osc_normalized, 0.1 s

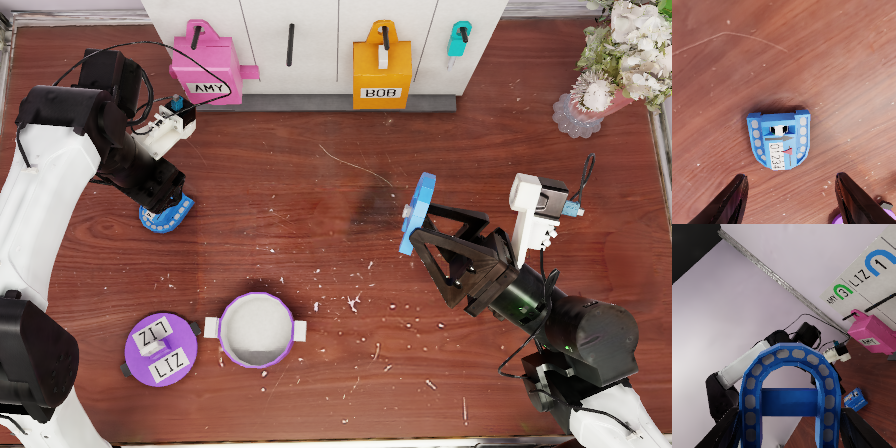R 294 -98 312, 57 79 23, 58 -18 -79, 66. L 412 253 94, 2 -6 -100, -58 -81 3, 61. Camera 159 2 859, 24 -1 -97, -2 -100 1

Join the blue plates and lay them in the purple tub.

[0.000, 0.000, 0.000, 0.000, 0.000, 0.000, 0.47, 0.000, 0.000, 0.000, 0.000, 0.004, 0.003, -0.29]
